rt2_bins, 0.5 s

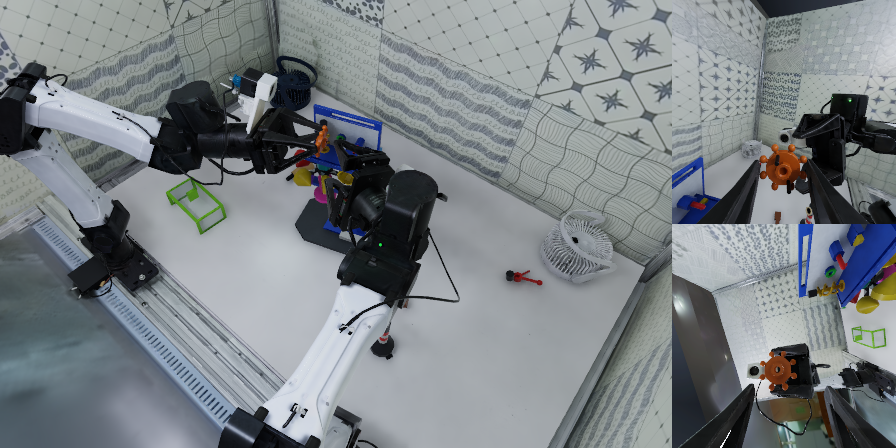R 263 -98 366, 33 94 -4, -25 5 -97, 67. L 271 -45 380, 45 -87 22, -89 -43 14, 47. Camera -112 -423 856, 46 40 -79, 66 -75 0

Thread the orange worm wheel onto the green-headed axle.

0 128 128 128 129 128 128 61 128 128 128 128 128 128 254
